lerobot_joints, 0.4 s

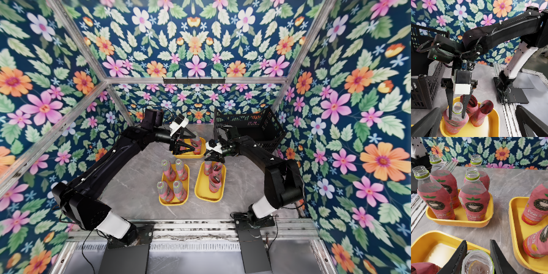R joints 12 91 64 -38 -65 -63, 294 -93 196, -2 92 -39, 100 1 -2, 27. L joints -29 96 96 -39 66 22, 284 -29 354, -17 -95 -27, -96 10 26, 85. Camera -56 -50 803, 63 -7 -78, -11 -99 0
{"right_j1.pos": 11.7, "right_j2.pos": 91.2, "right_j3.pos": 63.8, "right_j4.pos": -38.4, "right_j5.pos": -65.4, "right_j6.pos": -63.2, "right_grip.pos": 30, "left_j1.pos": -28.6, "left_j2.pos": 96.5, "left_j3.pos": 96.1, "left_j4.pos": -38.9, "left_j5.pos": 65.7, "left_j6.pos": 21.8, "left_grip.pos": 92}

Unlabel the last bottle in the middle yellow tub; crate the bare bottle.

{"right_j1.pos": 11.5, "right_j2.pos": 89.8, "right_j3.pos": 62.7, "right_j4.pos": -38.1, "right_j5.pos": -62.9, "right_j6.pos": -63.5, "right_grip.pos": 0, "left_j1.pos": -28.6, "left_j2.pos": 96.5, "left_j3.pos": 96.1, "left_j4.pos": -38.9, "left_j5.pos": 65.7, "left_j6.pos": 21.8, "left_grip.pos": 93}
